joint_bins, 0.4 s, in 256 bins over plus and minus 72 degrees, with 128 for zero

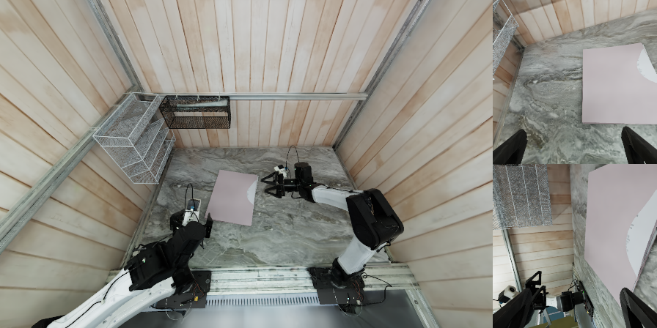R joints 18 104 53 17 -59 61, 358 -38 137, 16 95 -27, -4 -27 -96, 90. L joints -53 29 38 -52 -45 -19, 194 247 210, 87 1 -49, -10 -97 -22, 93. Camera -50 62 802, 63 -1 -77, -2 -100 0

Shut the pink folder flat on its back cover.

128 128 128 128 128 128 246 128 128 128 128 128 128 255
